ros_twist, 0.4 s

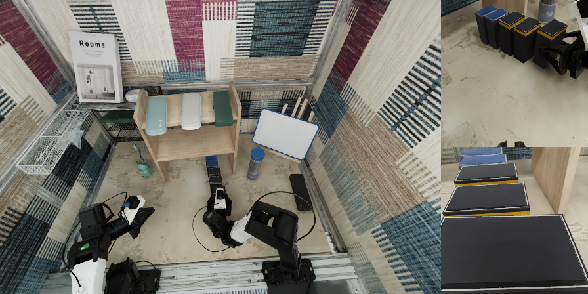R 307 -44 73, 97 -2 -24, -3 -100 -3, 61. L 196 218 210, 60 -67 -43, -75 -66 -1, 6. Camera -83 -31 900, 64 -4 -77, -6 -100 0

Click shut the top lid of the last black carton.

right_twist: {linear: {x: 0.013, y: -0.001, z: -0.022}, angular: {x: -0.02, y: 0.00, z: -0.01}}
right_gripper: {position: 0.059}
left_twist: {linear: {x: 0.000, y: 0.000, z: 0.000}, angular: {x: 0.00, y: 0.00, z: 0.00}}
left_gripper: {position: 0.006}
